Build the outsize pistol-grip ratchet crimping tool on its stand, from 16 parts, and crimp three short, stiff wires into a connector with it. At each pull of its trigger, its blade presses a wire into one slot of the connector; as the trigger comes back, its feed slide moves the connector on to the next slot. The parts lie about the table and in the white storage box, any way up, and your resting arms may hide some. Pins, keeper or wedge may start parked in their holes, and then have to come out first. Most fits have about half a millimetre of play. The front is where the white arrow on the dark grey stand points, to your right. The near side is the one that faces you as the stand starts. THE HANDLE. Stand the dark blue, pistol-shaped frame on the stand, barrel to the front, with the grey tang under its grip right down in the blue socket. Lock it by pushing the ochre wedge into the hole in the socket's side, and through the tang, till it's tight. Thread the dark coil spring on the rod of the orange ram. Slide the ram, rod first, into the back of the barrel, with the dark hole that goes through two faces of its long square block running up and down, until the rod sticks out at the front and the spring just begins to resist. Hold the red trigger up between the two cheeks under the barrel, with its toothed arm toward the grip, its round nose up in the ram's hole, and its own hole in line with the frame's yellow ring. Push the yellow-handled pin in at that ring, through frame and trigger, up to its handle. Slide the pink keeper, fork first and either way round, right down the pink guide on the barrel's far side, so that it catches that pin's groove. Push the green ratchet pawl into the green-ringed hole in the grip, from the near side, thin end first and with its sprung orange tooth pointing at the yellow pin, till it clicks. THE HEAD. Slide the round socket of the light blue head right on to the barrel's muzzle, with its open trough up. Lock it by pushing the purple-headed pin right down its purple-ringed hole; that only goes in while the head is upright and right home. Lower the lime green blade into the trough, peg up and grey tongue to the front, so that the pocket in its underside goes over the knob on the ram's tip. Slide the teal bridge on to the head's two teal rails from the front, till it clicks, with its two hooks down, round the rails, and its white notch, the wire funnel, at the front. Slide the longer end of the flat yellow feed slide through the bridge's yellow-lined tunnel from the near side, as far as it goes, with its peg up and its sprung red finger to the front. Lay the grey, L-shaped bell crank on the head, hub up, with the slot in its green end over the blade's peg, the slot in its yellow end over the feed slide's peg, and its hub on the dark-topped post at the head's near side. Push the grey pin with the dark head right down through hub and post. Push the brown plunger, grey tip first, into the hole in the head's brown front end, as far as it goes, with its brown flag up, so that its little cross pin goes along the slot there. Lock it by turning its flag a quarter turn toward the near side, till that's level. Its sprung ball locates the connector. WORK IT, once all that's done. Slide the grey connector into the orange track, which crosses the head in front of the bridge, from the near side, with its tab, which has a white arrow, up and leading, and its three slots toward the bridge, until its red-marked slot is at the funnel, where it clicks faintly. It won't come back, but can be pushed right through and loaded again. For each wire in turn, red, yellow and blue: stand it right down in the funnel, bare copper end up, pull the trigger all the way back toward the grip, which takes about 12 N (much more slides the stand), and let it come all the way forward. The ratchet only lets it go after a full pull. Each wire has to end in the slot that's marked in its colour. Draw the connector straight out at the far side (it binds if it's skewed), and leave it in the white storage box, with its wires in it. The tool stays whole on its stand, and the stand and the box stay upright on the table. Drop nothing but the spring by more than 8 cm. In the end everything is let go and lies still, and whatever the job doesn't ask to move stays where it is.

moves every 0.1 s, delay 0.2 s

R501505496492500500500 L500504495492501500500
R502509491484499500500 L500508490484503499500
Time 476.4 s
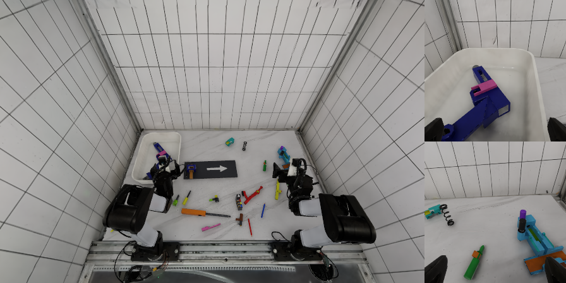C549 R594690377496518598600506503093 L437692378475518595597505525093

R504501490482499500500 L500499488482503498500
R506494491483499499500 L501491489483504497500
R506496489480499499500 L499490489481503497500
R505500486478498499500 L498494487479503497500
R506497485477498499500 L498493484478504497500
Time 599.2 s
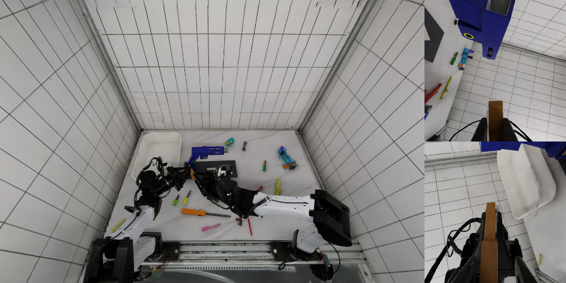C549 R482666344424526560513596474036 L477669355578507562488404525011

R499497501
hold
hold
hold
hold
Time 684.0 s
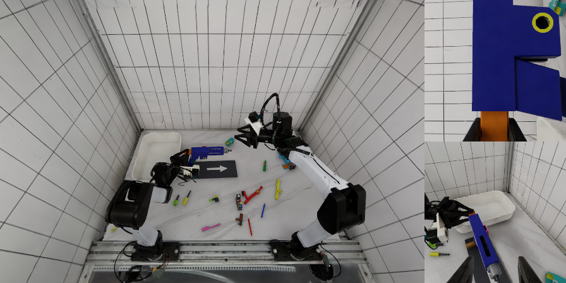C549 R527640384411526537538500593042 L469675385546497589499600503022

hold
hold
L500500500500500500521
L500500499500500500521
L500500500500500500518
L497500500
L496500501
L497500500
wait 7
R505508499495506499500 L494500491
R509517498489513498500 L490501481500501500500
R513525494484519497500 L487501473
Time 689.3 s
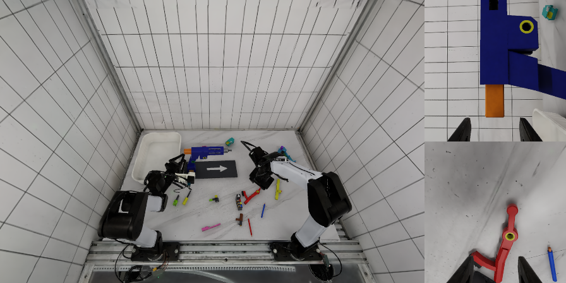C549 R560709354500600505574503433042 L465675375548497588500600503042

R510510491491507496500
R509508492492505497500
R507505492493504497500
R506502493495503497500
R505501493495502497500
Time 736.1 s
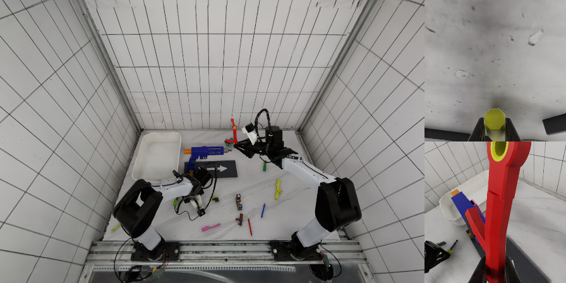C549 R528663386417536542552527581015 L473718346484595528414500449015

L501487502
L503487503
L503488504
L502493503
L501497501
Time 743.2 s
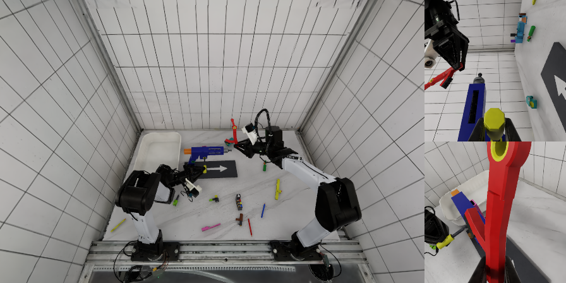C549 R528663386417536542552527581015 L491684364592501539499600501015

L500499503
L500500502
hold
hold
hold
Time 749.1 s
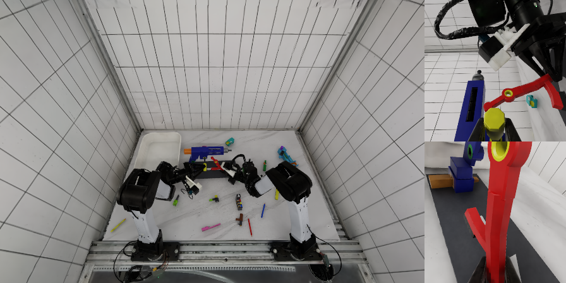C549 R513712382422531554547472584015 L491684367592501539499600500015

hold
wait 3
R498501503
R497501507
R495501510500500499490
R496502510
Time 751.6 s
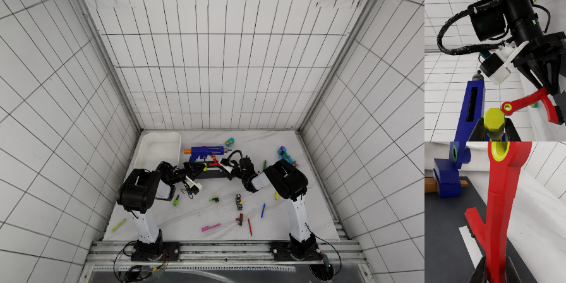C549 R510712388422530555547470583015 L491684367592501539499600500015

R497500499
R494501498500500502490
R491501498500500503490
R492500498500500504490
R493495499500500504490
R493491498501500504490
R493491498502499503490
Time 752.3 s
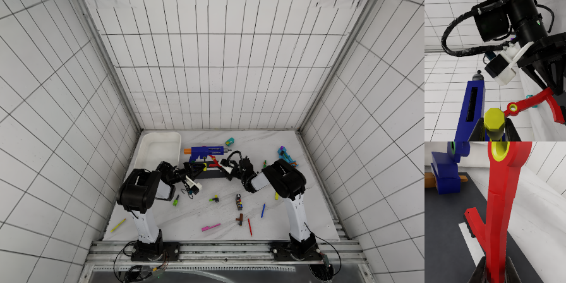C549 R510714388423531555548472583015 L491684367592501539499600500015

R493491498502499503490
R494491498502499503490
R494493498
R497495499
R499496500
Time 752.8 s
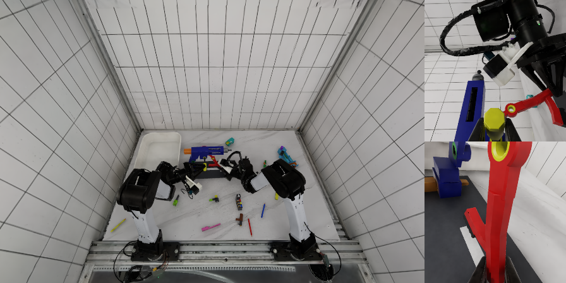C549 R509713388422529555548472583015 L491684367592501539499600500015

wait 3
R499500500
R497500500
R497500500
R497500500
R499501501
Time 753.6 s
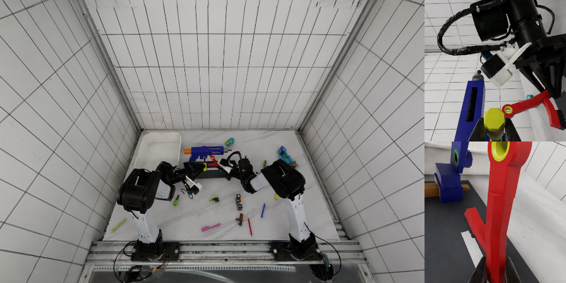C549 R508712388421527555548472583015 L491684367592501539499600500015

R500501503
R500502502
R500503501
R500503499
R499503498
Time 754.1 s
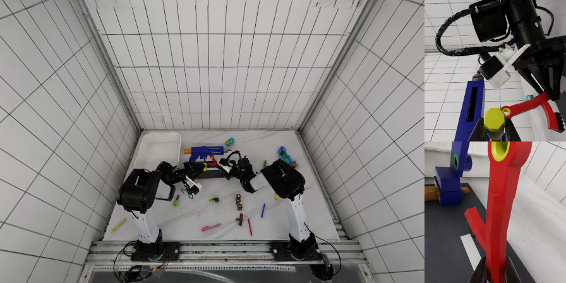C549 R507711388421527555548471583015 L491684367592501539499600500015

R499503497
R499503496
R500503497
R500503498
R500503499
R501503501
R499503500
R497503499
R497503499
R497503499
R498503499
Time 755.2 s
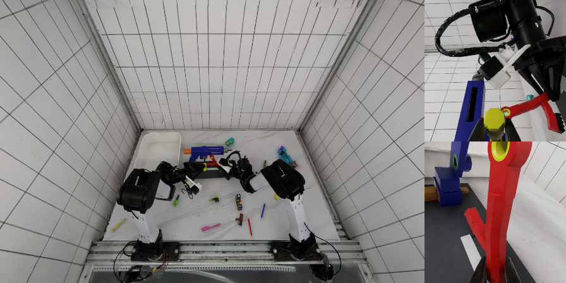C549 R507711388422527556549472582015 L491684367592501539499600500015

R499504499
R499504499
R500504499
R500504499
R500504499
R501504499
R501503499
R501502499
R501502500
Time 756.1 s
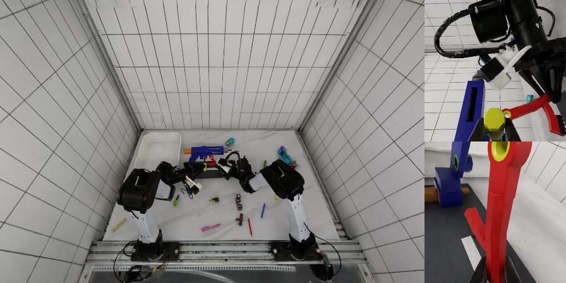C549 R506712388422527556549472583015 L491684367592501539499600500015

hold
R497501499
R493500499500501500490
R490500499
R489499500
R489499500
R490499500499500502490
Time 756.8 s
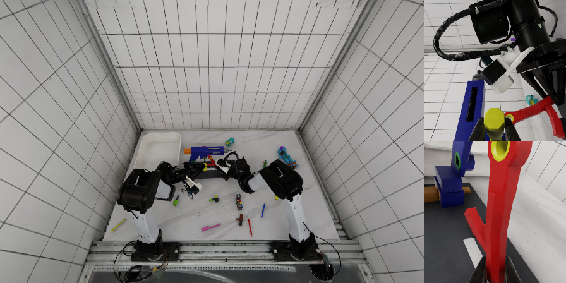C549 R504712388422528556549471582015 L491684367592501539499600500015

R492499500
R493499500
R492498500
R492497500
R494497500
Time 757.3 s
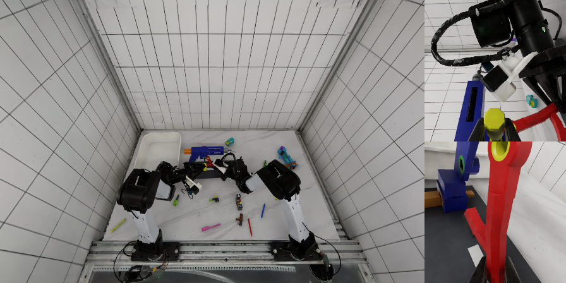C549 R501713388422528556549472583015 L491684367592501539499600500015

R497498500
hold
R499498500
R499498500
hold
hold
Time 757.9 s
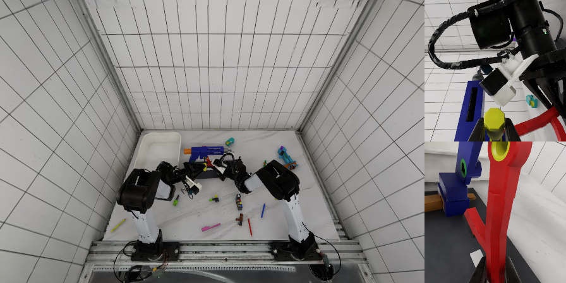C549 R500712387422528556549473583015 L491684367592501539499600500015

hold
hold
R498497502502500502490
R496495504504500504490
R495495504503500504490
R495495502502500504490
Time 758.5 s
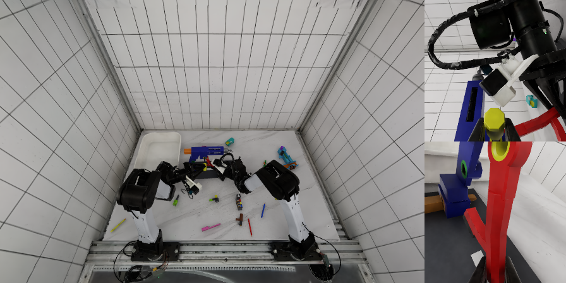C549 R499712388421527556549473583015 L491684367592501539499600500015

R496494500500500504490
R496494498498500505490
R494490500501500507490
R493488503504500509490
R491487504504500511490
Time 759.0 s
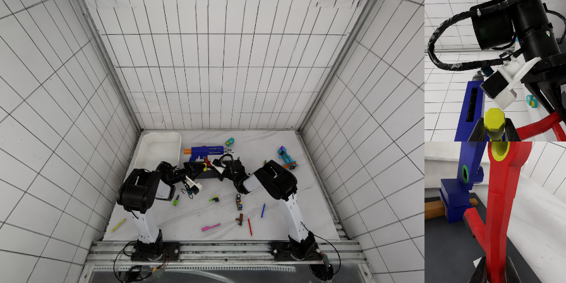C549 R497712387420525555550476583015 L491684367592501539499600500015

R491487503503500511490
R492486501501500511490
R492485500500500511490
R495486500500500508490
R494486501502500508490
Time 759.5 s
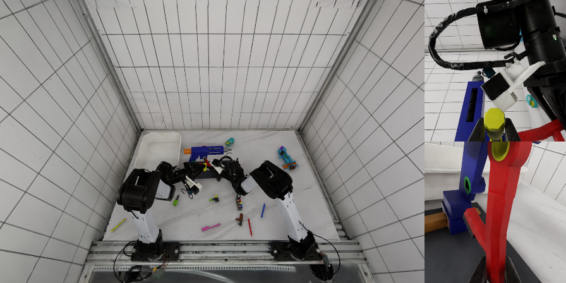C549 R494712387418517555552481583015 L491684367592501539499600500015

R494485502503500509490
R493485502503500509490
R493485501503500509490
R494485500503500508490
R494485500502500508490
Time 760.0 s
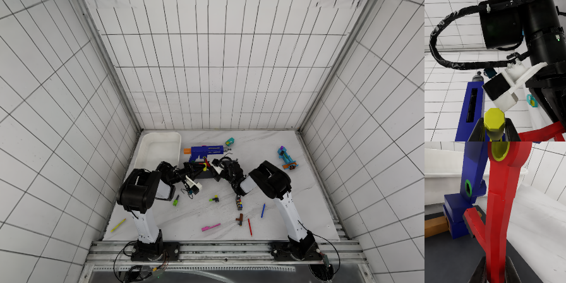C549 R493712387418516555552483583015 L491684367592501539499600501015

R494485500502500508490
R494485500502500508490
R494485500502500508490
R495485500502500508490
R495485500503501508490
R496486500503501507490
R497486500504501506490
R498486500505501505490
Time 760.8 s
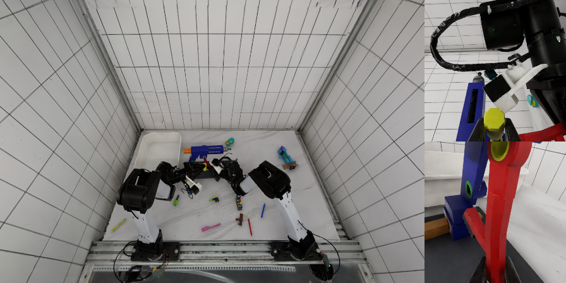C549 R493712388418515555553486584015 L491684367592500539499600502015

R498487500505500505490 L500502500
R499487500505500505490 L500502500
R499487500505500504490 L500502500
R499487500505500504490 L500502500
R499487500505500504490 L500502500
R499487500505500504490 L500502500
R499487500505500504490 L500502500
R499487500505500504490 L499502500
R499487500505500504490 L499502500
R499487500506500504490 L500502500
R505493502506501498490 L500502500
R511498504506501492490 L500502500
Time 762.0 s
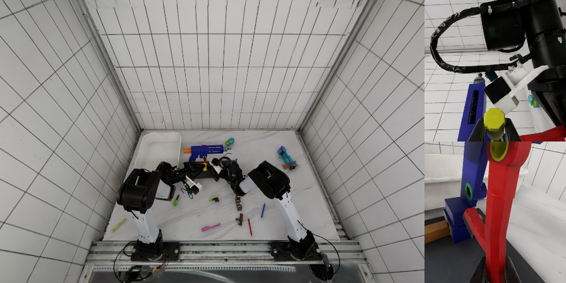C549 R492711388418515555554487583015 L491684367592500539499600502015

R516501504506502488490
R521505505504503483490
R524505506504504481490
R526511505501503477490
R521510503499501479490
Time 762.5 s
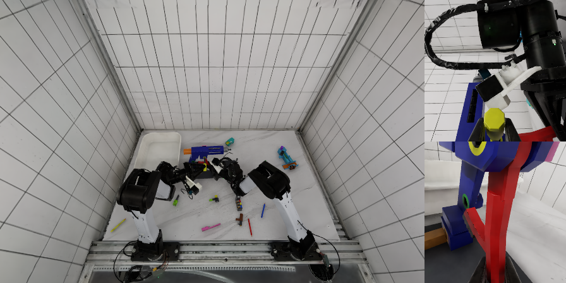C549 R494709388420511559556481581015 L491684367592501538499600501015

R517510502498500482490
R514509500496499484490
R512509498494499486490
R509505500497499489490
R507502503500499492490
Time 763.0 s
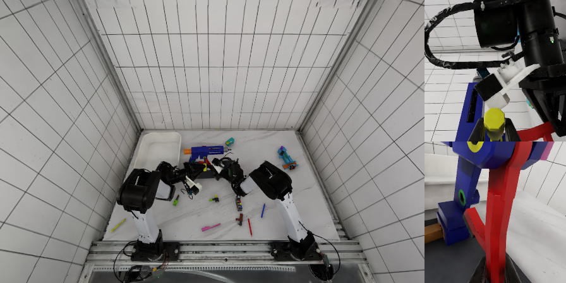C549 R494708388421513560557480580015 L491684367592501538499600501015

R505502503499499493490
R503506503498498494490
R502506501497498495490
R502505501497498495490
R503505503498498494490
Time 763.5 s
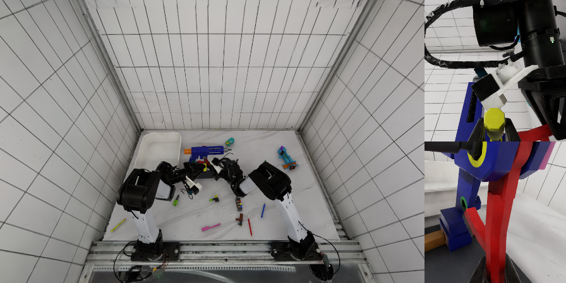C549 R493707388420510560558485580015 L491684367592501538499600501015

R503506505501499494490
R503506505501498494490
R504507504500499494490
R505508503500499493490
R506508503500499492490
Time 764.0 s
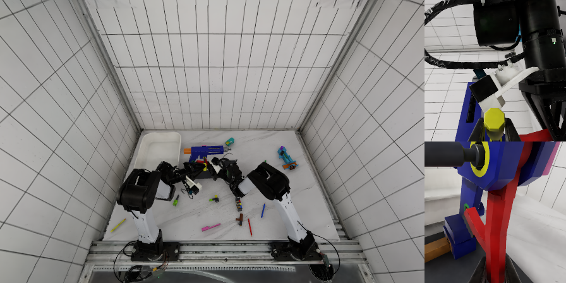C549 R491706387420508559558489581015 L491684367592501539499600501015

R506508503500499492490
R506508503500499492490
R506508503500499492490
R506508503500499492490
R506508503500499492490
R506508503500499492490
R506509503500500492490
R504509501499499493490
R503508501499499493490
R503508500498500494490
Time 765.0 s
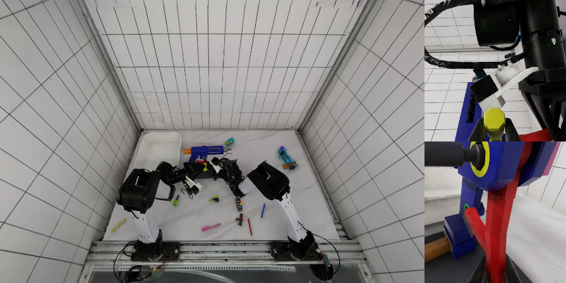C549 R491706388419508558557486581015 L491684367592501539499600501015

R502508500497500494490
R502508500497500495490
R502509499497500496490
R501509499498500497490
R502509499498500497490
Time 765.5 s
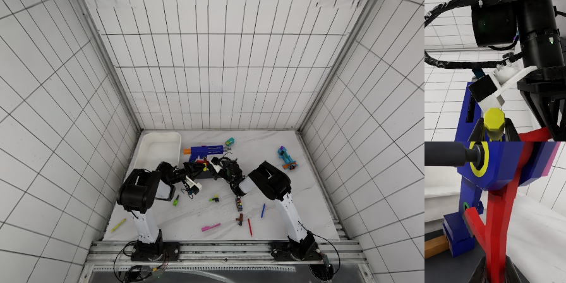C549 R492706388419510558556485581015 L491684367592501539499600501015

R502509499498500498490
R501508499498500498490
R501508499
R501508499
R502504498496501497490
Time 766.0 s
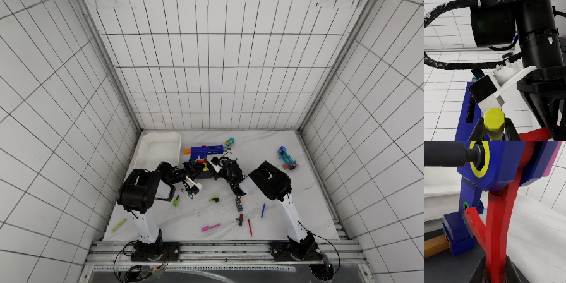C549 R492706388419511558556485581015 L491684367592501539499600501015

R503500497494502496490
R503501498494502496490
R502502499495501498490
R502503501499501501490
R503503503502501502490
R503504503
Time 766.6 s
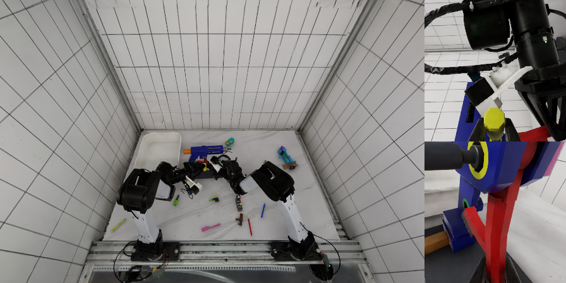C549 R492706388420516558556485581015 L491684367592501539499600501015

R503505503
R502505500500500502490
R501506498498500502490
R501506498
R502506499
R502505500499501502490
R503506501
R503506501
R502506501
R502505501
R503505501
R502505501
R502506501
R502505501
R502505501
R502504501 L499500502
R502504501 L499500503
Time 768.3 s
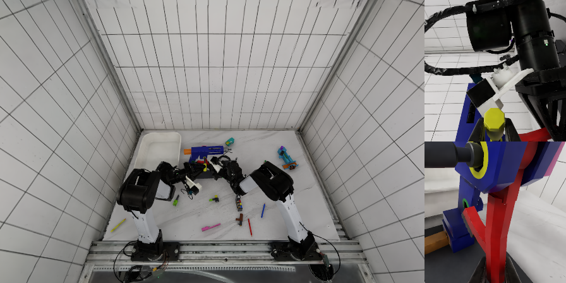C549 R492707388420514558557485581015 L491684367593501538499600501015

R502504501 L499500503
R502504501 L499500502
R502504501 L499500502
R502504501 L499500502
R502504501
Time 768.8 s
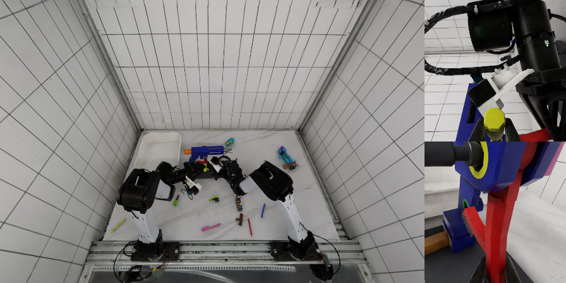C549 R492707388420514558557485581015 L491684367593501538499600501015

R502504501
R502504501
R503505504501501498490
R503507507503502496490
R503507507503502496490
R503507506502502496490
R502509501498501496490
R502511498494501495490
R501509496493500495490
R501507494491500496490
R501506494492500496490
R501507494493500496490
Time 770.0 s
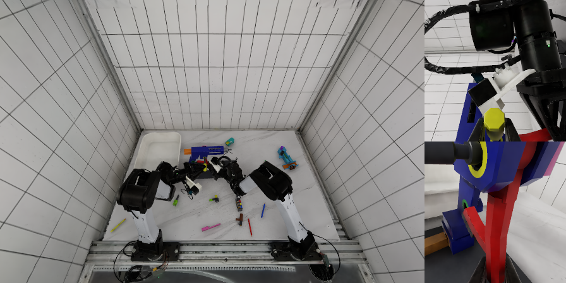C549 R492707388420514558557486581015 L491684367592501538499600501015

R502507498496501496490
R503506501499501497490
R503506502499501497490
R503506503500502497490
R503506504501502497490
R502506502500501497490
R502506501499501497490
R502506501498501497490
R502506501498501497490
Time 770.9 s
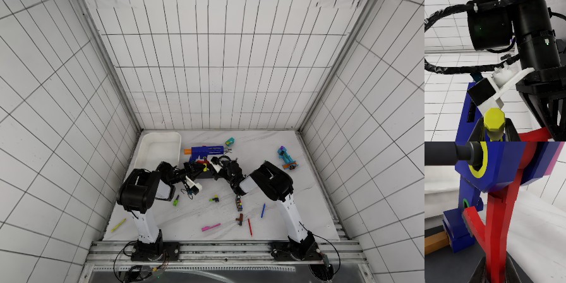C549 R492707388420514558556485581015 L491684367592501538499600501015

R502506501498501497490
R502506501498501497490
R502506501498501497490
R502506501498501497490
R502506501498501497490
R502505501499501497490
R501504501499501497490
R501504501499501497490
R501504501
R501504501
R501504501
R501504501
R501504500
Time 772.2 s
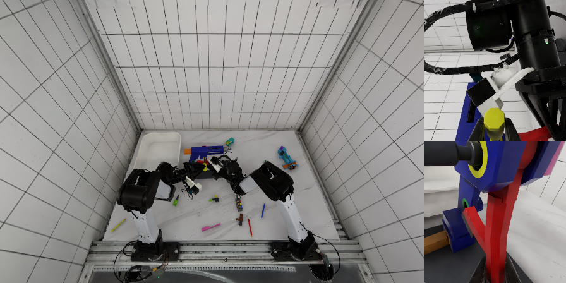C549 R492707388420515558556485581015 L491684367592501539499600501015

R501504500
R501504500
R502506503502501498490
R503508506504501497490
R503508506504501498490
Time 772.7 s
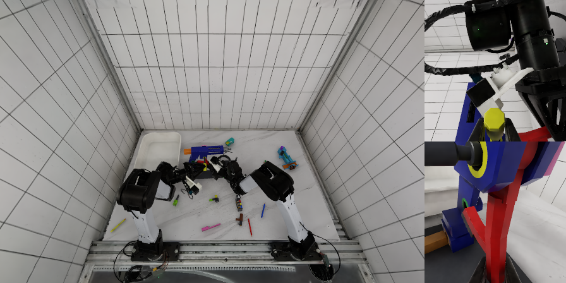C549 R492707388420516558556484581015 L491684367592501539499600501015

R503508505504501498490
R502510501500501498490
R501512497496500498490
R501510495495500498490
R501509493493500498490
R501509494493500498490
R501509494494500498490
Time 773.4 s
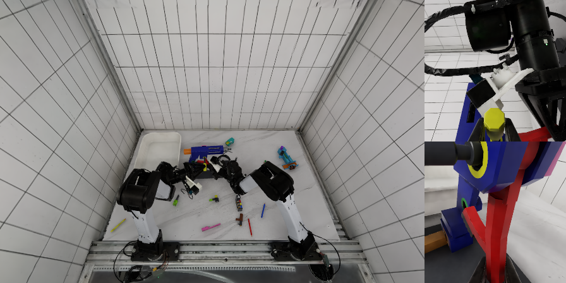C549 R492707388421517558556484581015 L491684367592501539499600501015

R501508498497500499490
R502508501500501500490
R502508502501501500490
R502506502
R502505503502500500490
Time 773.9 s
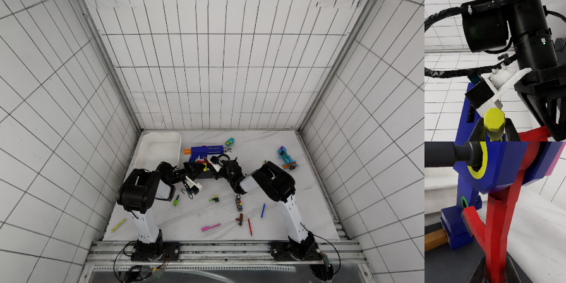C549 R493707388421518559556483581015 L491684367592501539499600501015

R501505502
R501505500500500501490
R501506500
R501506500
R501505500
R501506500
R501505500
R501505500
R500505500
R501505500
R501505500
R501505500
R501505500
R501505500
R501505500
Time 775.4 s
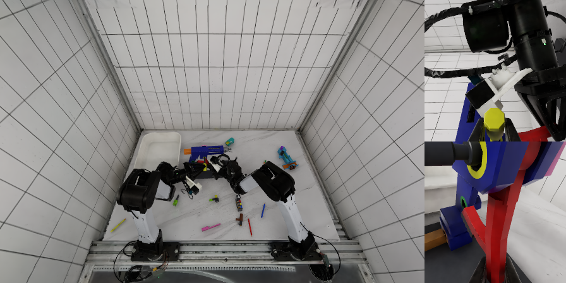C549 R493707388421518559557483581015 L491684367592501539499600501015

R500507502502500500490
R499508504504501499490
R500508504503501499490
R500508503503501499490
R501510500499500498490
R501512497495500497490
R501510495494500497490
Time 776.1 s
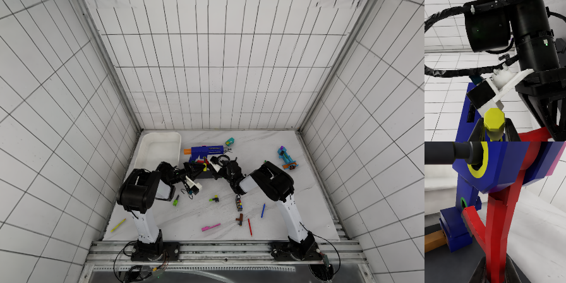C549 R492707388421516559557483581015 L491684367592501539499600501015

R500508493492500497490
R500509493493500497490
R500509494493500498490
R501508497496500499490
R502508500499501499490
R502508501
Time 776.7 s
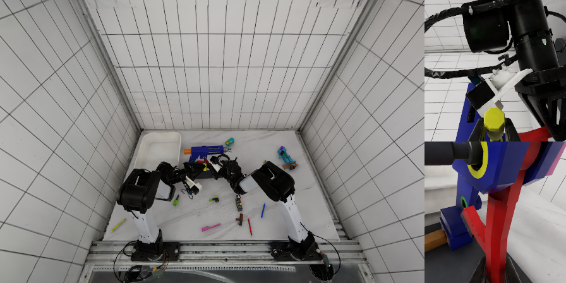C549 R492707388421518559557483581015 L491684367592501539499600501015

R502506501500501499490
R501505502
R501505501
R500505500
R500505500
R500505500
R500505500
R500505500
R500505500
R500505500
R501505500
R501505500
R501505500
R501505500
R501505499
R501505500
R500505499
R501506502501500499490
R502508505503501499490
R502508505503501498490
R502507504502501498490
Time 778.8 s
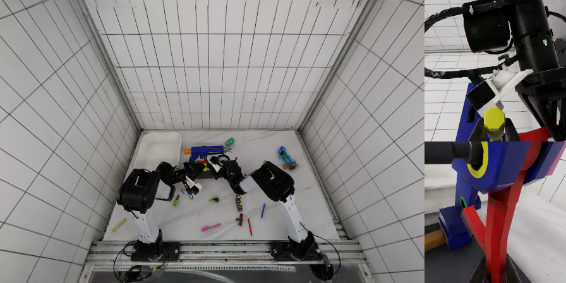C549 R492707388421516560557483580015 L491684367592501539499600501015

R502509500498500497490
R501512496494500496490
R501510494493500497490
R501508492491499497490
R501508492491499497490
R500508493492499497490
R501507496495500498490
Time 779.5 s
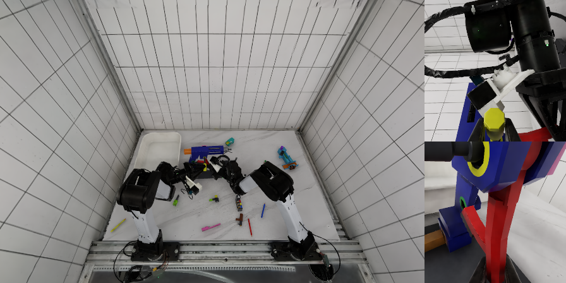C549 R492707388422517560557483580015 L491684367592501539499600501015

R501507499497500498490
R502507500498500498490
R502506500499500499490
R501505501
R501505500
